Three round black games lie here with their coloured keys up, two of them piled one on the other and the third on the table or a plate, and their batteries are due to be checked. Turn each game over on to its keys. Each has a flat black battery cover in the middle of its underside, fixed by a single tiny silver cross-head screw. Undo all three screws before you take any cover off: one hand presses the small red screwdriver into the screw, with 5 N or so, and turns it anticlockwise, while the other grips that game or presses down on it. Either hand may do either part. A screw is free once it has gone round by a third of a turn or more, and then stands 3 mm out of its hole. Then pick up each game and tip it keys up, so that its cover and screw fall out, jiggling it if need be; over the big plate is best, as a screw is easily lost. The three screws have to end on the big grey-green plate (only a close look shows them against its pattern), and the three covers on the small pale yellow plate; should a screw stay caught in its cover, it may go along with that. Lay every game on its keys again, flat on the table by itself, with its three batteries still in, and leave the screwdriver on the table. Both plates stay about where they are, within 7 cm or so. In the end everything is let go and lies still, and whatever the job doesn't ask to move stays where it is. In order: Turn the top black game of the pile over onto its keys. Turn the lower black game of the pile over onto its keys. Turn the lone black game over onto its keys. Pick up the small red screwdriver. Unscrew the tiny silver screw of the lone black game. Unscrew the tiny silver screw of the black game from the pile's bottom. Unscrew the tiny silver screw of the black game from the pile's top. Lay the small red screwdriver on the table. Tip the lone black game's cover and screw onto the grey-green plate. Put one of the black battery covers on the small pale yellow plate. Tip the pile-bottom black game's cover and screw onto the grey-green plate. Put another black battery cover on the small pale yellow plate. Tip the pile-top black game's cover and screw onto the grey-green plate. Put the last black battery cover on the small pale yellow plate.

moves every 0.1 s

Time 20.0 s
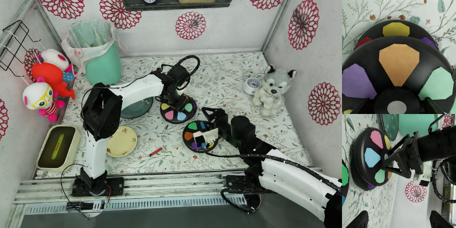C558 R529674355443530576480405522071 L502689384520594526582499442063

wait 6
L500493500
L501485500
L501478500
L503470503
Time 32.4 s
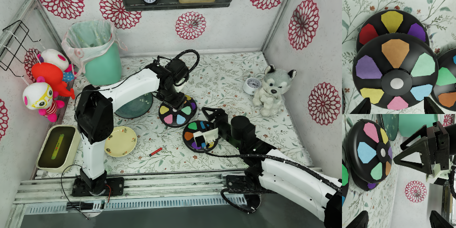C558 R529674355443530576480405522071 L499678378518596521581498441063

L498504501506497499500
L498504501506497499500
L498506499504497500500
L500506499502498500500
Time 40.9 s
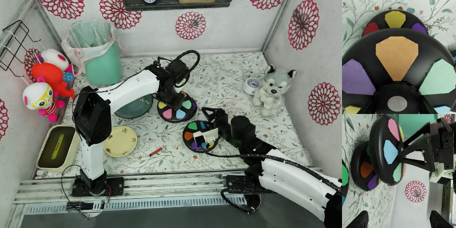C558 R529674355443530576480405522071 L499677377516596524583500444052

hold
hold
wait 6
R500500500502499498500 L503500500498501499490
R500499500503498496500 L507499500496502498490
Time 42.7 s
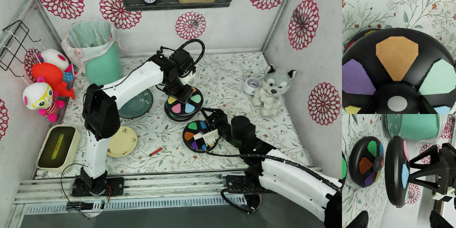C558 R529674355443529577470406513071 L509671380531594514578484439052

L506511493488503498490
L505512493489503498490
L505512493489503498490
L504511493490502499490
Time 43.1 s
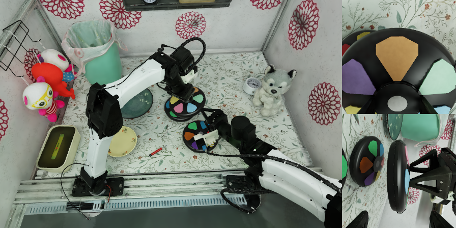C558 R529675355443530576468406512071 L511670380534594509576479438052

L502512494491501500490
L500512494492501500490
L499513494492501501490
L499513495493501501490
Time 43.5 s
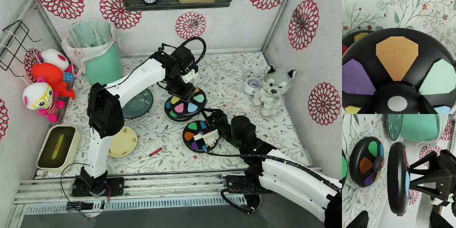C558 R529674354442530576468406512071 L511670379534594508575478438052

L499513495493500501490
L498512495494500501490
L499507496496500500490
L499503497
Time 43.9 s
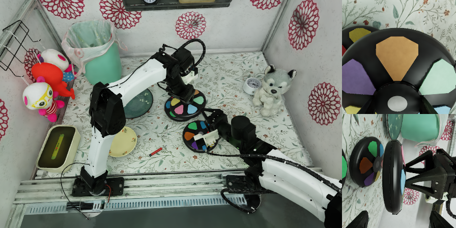C558 R529674354442530576468406512071 L511673379534594503575475439052

L499502498
L499503499
L499503499
L499502500
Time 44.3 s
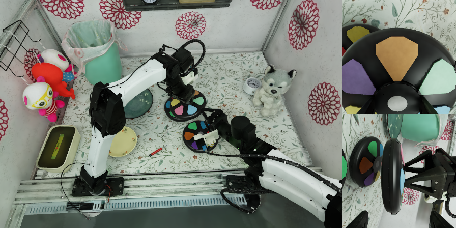C558 R529674354442529576468406512071 L511673378534594502575474439052

hold
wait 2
R499502502
R497505505
R495509509501500502500
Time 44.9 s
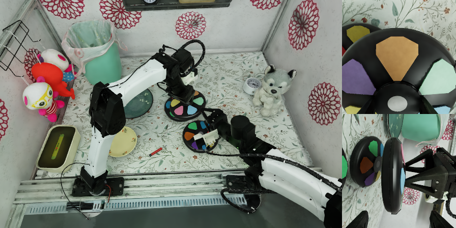C558 R529675355443530576468406513071 L511674378534594502575475439052

R493511512
R490510515503500503500
R489508514503500503500
R490503511504500504500
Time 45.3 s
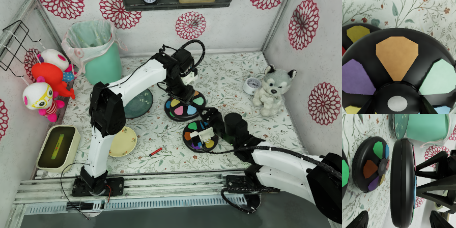C558 R526681360444533576466407516071 L511674378534594502575475439052

R491497510505500504500
R492493509505500504500
R492495509504500504500
R492495508503500503500
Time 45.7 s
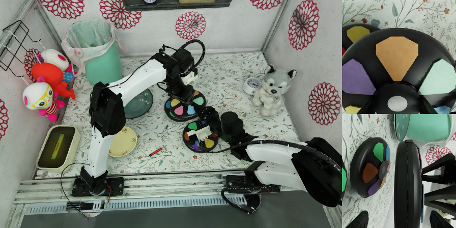C558 R524683363443532576467407515071 L511673378534594502575474439052

R494494507503500503500
R494493506503500503500
R494496507503500502500
R493498507
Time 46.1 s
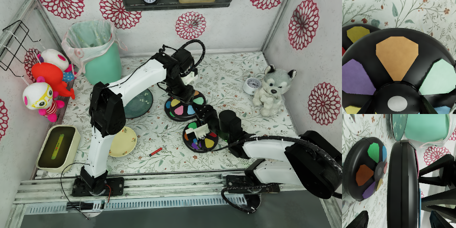C558 R522682365443531576468406514071 L511673378534594502575474439052

R495499505
R497497502
R498496501
R499497500
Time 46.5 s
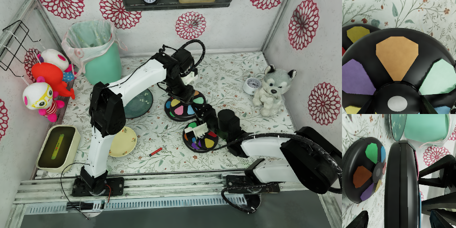C558 R521682366443530576468406513071 L511673378534594502575474439052

hold
hold
hold
hold
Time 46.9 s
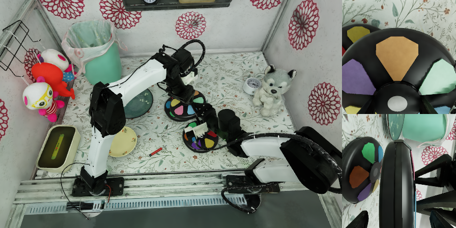C558 R521681366442528577469406512071 L511673378534594502575475439052

R500502499
R501503499499500500460
R501503499499500500460
R501503499499500500460
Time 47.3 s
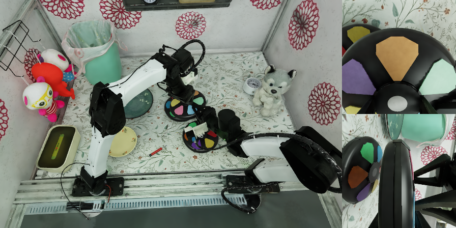C558 R521681366442528577470405511033 L511674378534594503575475439052

R501503499499500500467
R501503499499500500468
R501503499499500500469
R500503499499500500469
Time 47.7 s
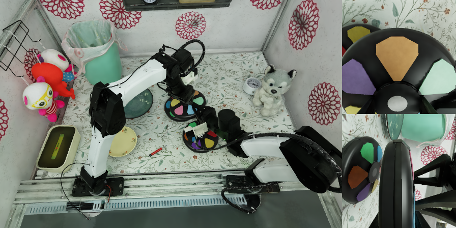C558 R521681366442528577470405511033 L511674378534594503575475439052

R500503499
R501503499
R501503499
R501503499
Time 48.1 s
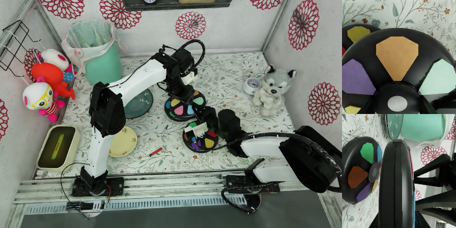C558 R521681366442527577470405511033 L511674378534594503575475439052

R500503499
R501503499
R501503499
R501503500
R501503499
R501503499
R500503499
R501503500
R501503500
R501503500
R500503499
R500503499
R500502500
R501503500
R501503500
R500502500
R500502499
R501502500
R501502500
R501502500
R500502499
R500502500 L500500500500500500514
R501502500 L500500500500500500513
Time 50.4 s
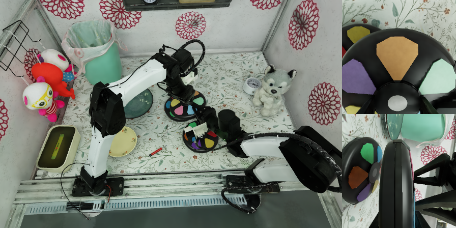C558 R521683366443530576469406514032 L511673378534594503575475439058

R501502500 L500500499500500500510
R497486503506499502490
R493472507510499505490 L498501499
R493473507510499505490 L498501498
R494473507510499505490 L496494498
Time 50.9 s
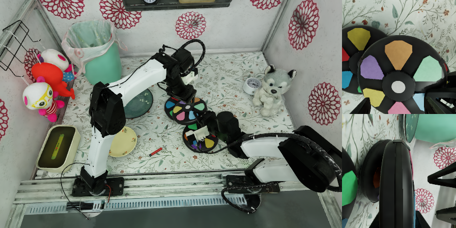C558 R523688364444537574465408520032 L512673379534594503575475439063

R494474507510499505490 L494487499
R494475507509499505490 L490477499
R495481505507499504490 L488468500
R505485505504503503490 L488470499
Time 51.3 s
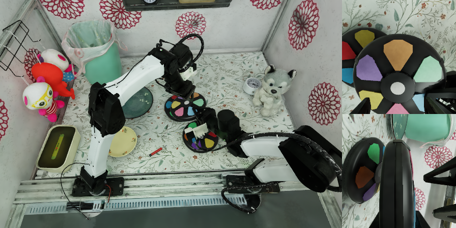C558 R521683366443530576469406513032 L510667380535594505576475440063

R514490506500506502490 L489476496
R528493510498512502490 L491488493497502502500
R540500514494517501490 L494496493497502502500
R533509511492515500490 L496502494497502502500
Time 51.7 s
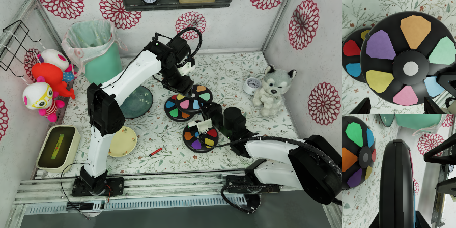C558 R528676370450524583474404512032 L508662380535594505576475440063

R535515510490516500490 L497509500499502503500
R537517511490517501490 L498516505501501505500
R535515510491515501490 L498518506502501505500
R536513510491516502490 L498531513504500507500
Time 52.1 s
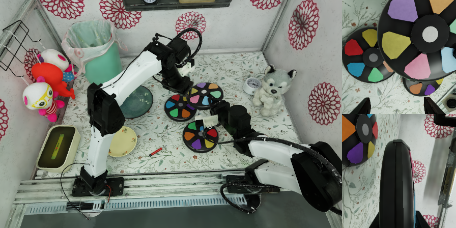C558 R538677374463526589477404519032 L507664380533594506577477440063

R535513509491516503490 L499541519506499509500
R534512509492516503490 L500542521508498509500
R538511511493517503490 L501545524509498510500
R541510512493519504490 L502549526510498511500
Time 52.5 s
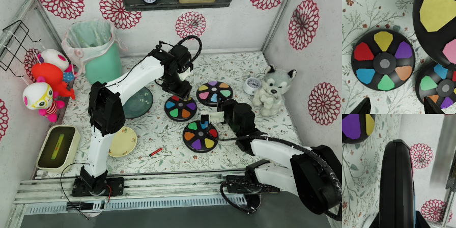C558 R548677377477528593483405525032 L506673385526596513580487441063

R535509510493516504490 L502544523508498510500
R535510510493517504490 L502540520507499509500
R536512511493517504490 L502535516506499508500
R534514510493516504490 L502527511504500506500
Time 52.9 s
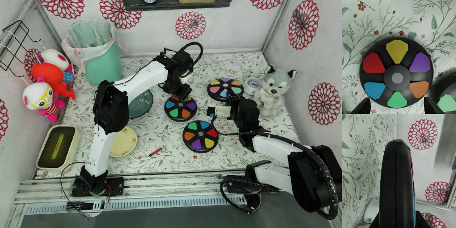C558 R558676382492529595491405528032 L506681391519596521582496443063

R530514507493514503490 L502522506502500505500
R518511503493515525490 L502518502501501504500
R510510501494518546490 L502516500500501504500
R505511499494520563490 L501517498499501504500
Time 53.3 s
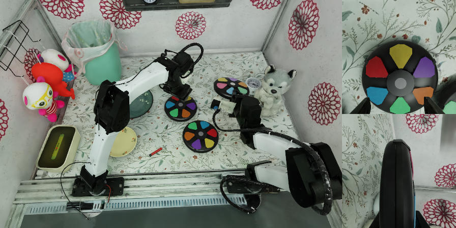C558 R562676384498530595510405530032 L506682393518596523582498443063

R504512499494522571490 L502516498499501504500
R504512498494523576490 L501514498499501503500
R504512498494524578490 L500510498
R504512498494524579490 L499505499
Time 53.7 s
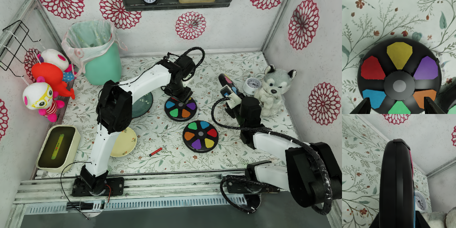C558 R561673385496530595579442521032 L506686392515596522582500443063

R504512498494524580490
R503512498494524580490
R503512498494524580490
R503512498494524580490
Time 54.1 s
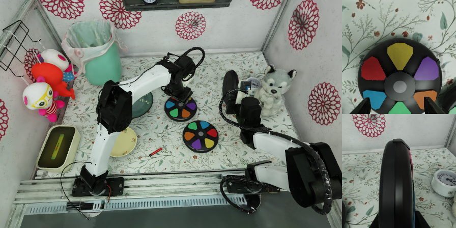C558 R562670386495528596599513501032 L506686392515596522582500443063

R503512498494524580490
R503512498494524580490
R503511498494524580490
R503511498494524579490
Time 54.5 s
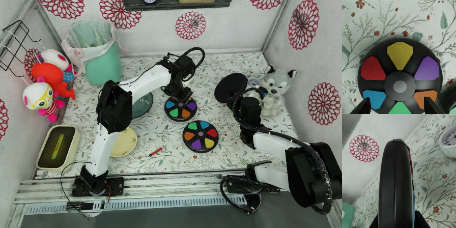C558 R565669386495526596561577482032 L506687392515596522582500442063

R503511498494524579490
R503521499493518557490
R503532499491512535490
R503541499491507518490
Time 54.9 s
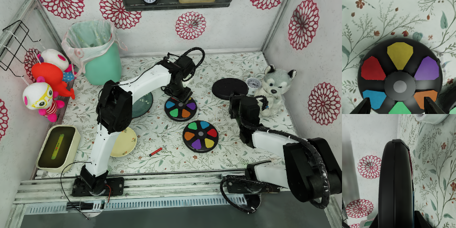C558 R567674387497529596510595472032 L506687392515596522582500442063

R504542498492504509490
R504538496494503505490
R504525495497502503490
R503518496499502503490
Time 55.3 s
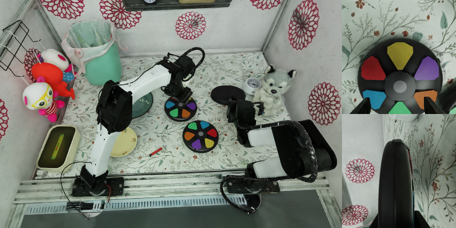C558 R568684387497534594505594466032 L506687392515596522582500442063

R503516496
R503520495
R504522493497501501490
R504520493
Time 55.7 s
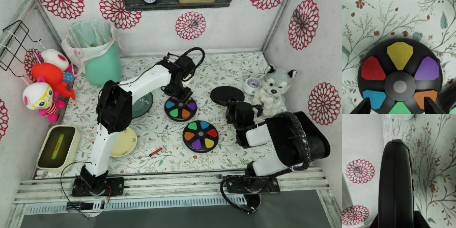C558 R568686387497533594504594467032 L506687392515596522582500442063

R504518493
R504517493
R504518492497501500490
R504518492497501500490
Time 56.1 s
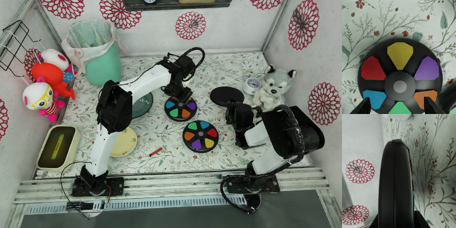C558 R568688388497532595504595469032 L506687392515596522582500442063

R504517492496501500490
R504514492496501500490
R504512492496501500490
R504512492496501500490
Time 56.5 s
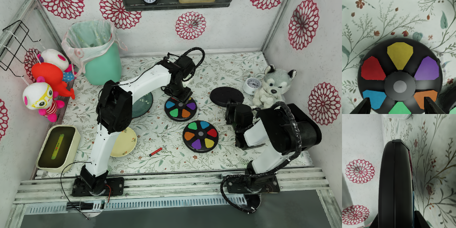C558 R568689388497531595503595469032 L506687392515596522582500442063

R504514491495501500490
R503513492496501500490
R502510495496501500490
R501506498
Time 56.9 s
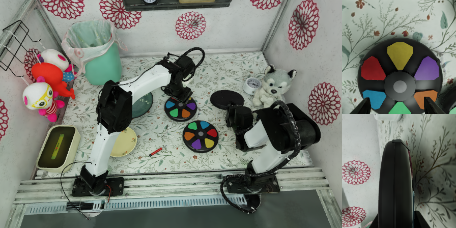C558 R568692386498534594503594466032 L506687392515596522582500442063

R501501499
hold
hold
hold
hold
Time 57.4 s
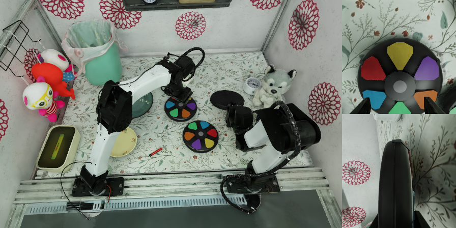C558 R568692386498534594503594466032 L506687392515596522582500442063

hold
hold
hold
hold
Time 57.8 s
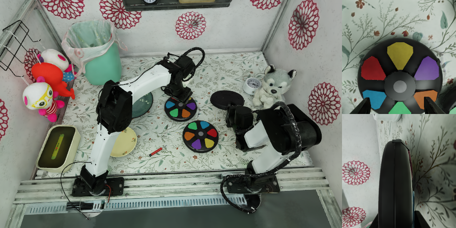C558 R568692386498535594503594465032 L506687392515596522582500442063

hold
R501503500500500500524 L499507497
R501506500500500500524 L499514495499500499500
R500509500500500500521 L499516494
R500513500 L502510497501500497500
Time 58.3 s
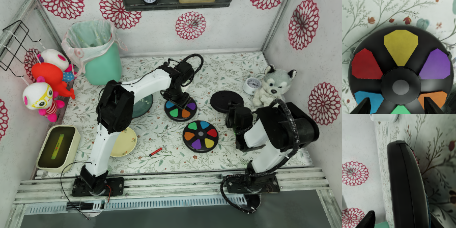C558 R569694386498536593503593464055 L504694389512598518582500442063

R500512500 L505503502503500496500
R499510500 L507499503503500495500
R499507499 L507497504503500495500
R500505499 L506499504503500496500
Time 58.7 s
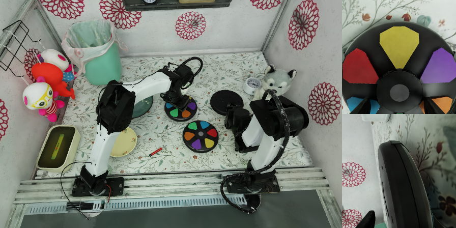C558 R569697386498536593503593464055 L504697389514597519582500442063

R499503499 L505503503502500497500
R499502498 L504506503
R499502490 L503506502
R500503482 L501506501
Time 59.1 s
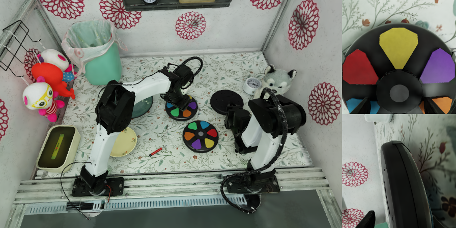C558 R569697385499534594503594466055 L505697390516596521581499442063

R500504473498500499500 L500506500
R499501470498500500500 L500506499
R497495475 L500506499
R497495480 L500506499
